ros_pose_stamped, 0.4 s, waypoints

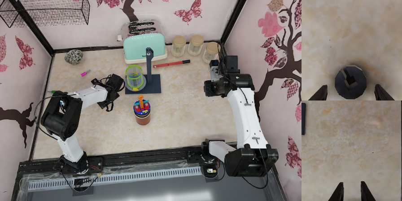R 256 -327 215, 43 0 -90, 1 -100 0, 26. L 351 195 30, 39 31 -87, 62 -78 0, 65. Camera -133 -28 915, 45 -3 -89, -8 -100 -1
right_pose: {position: {x: 0.2562, y: -0.3271, z: 0.2153}, orientation: {x: 0.976, y: 0.005, z: 0.219, w: 0.001}}
right_gripper: {position: 0.0263}
left_pose: {position: {x: 0.3513, y: 0.1954, z: 0.0304}, orientation: {x: -0.912, y: -0.318, z: -0.244, w: 0.087}}
left_gripper: {position: 0.0649}

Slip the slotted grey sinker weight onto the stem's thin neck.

right_pose: {position: {x: 0.2561, y: -0.3271, z: 0.2152}, orientation: {x: 0.976, y: 0.005, z: 0.219, w: 0.001}}
right_gripper: {position: 0.0269}
left_pose: {position: {x: 0.3581, y: 0.2003, z: 0.0142}, orientation: {x: -0.915, y: -0.314, z: -0.242, w: 0.081}}
left_gripper: {position: 0.0659}
